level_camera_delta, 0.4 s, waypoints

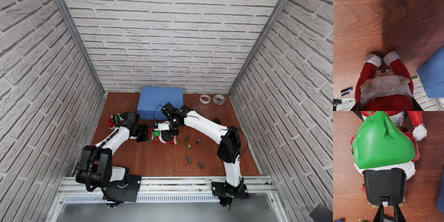R 46 755 413, -22 97 11, -2 -12 99, 14. L -77 795 407, 56 79 25, -8 -25 97, 48. Camera 886, 3 79 61, 100 -4 0

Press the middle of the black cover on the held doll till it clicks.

R478510493501500509499 L500500500501500501490
